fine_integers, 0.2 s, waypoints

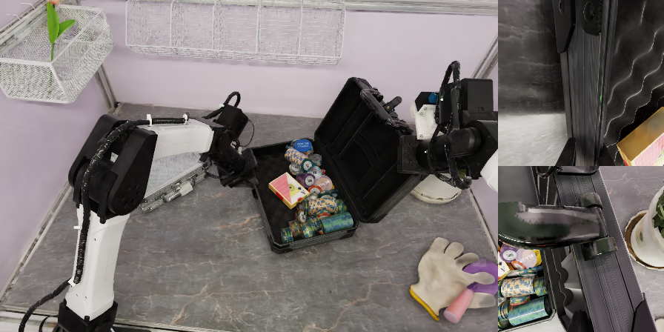R 355 -277 237, 60 8 -79, 7 -100 -4, 0. L 416 44 43, 16 -47 -87, 30 -82 50, 16. Camera -119 0 721, 66 7 -75, 10 -99 0
35530,-27722,23709,-29156,-846,-9857,0,41629,4437,4267,25880,4548,1077,1564

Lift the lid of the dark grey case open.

35649,-27745,24048,-29084,-831,-10131,0,41629,4438,4266,25881,4548,1076,40
